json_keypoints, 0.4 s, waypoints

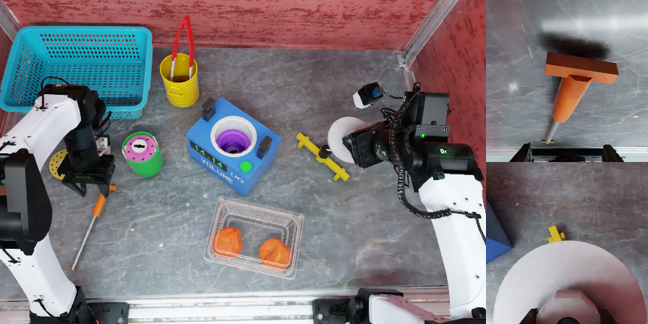R 345 -279 206, 56 22 -80, 37 -93 0, 36. L 272 294 64, -45 3 -89, -5 -100 0, 44. Camera 13 2 851, 39 -6 -92, -2 -100 6
{"right": {"points": [277.7, -305.1, 302.1, 334.7, -252.6, 206.2, 355.2, -304.7, 206.3]}, "left": {"points": [325.3, 290.4, 170.8, 270.0, 261.6, 63.4, 273.5, 326.0, 63.6]}}

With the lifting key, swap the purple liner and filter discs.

{"right": {"points": [278.2, -304.0, 302.8, 336.9, -257.0, 206.5, 353.6, -299.9, 206.8]}, "left": {"points": [316.0, 289.5, 128.4, 263.7, 261.3, 19.1, 267.8, 326.5, 19.9]}}
